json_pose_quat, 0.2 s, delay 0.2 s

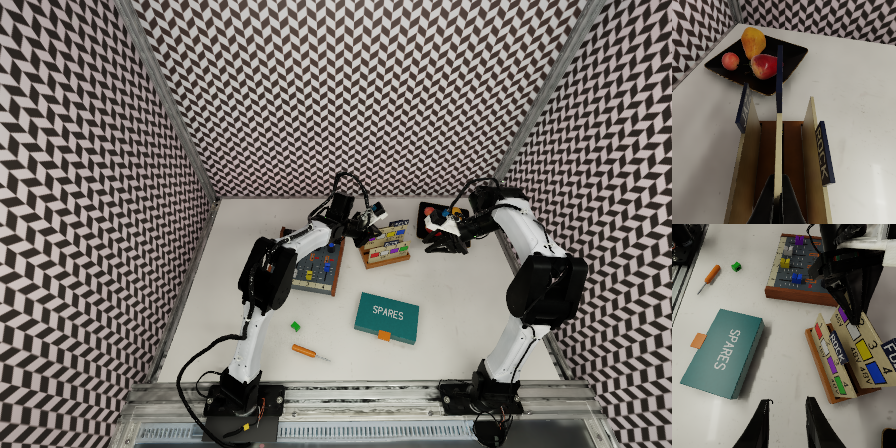R 347 -196 212, 0 77 -64, 100 0 0, 24. L 454 -71 132, 22 -83 -51, -97 -25 -1, 4. Camera -123 71 879, 64 0 -77, -1 -100 0
{"right": {"position": [0.347, -0.196, 0.212], "rotation": [0.301, -0.639, -0.641, -0.301], "gripper": 0.024}, "left": {"position": [0.454, -0.071, 0.132], "rotation": [0.301, 0.686, -0.533, 0.392], "gripper": 0.004}}

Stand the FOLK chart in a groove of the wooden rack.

{"left": {"position": [0.457, -0.073, 0.113], "rotation": [0.303, 0.687, -0.535, 0.387], "gripper": 0.000}}
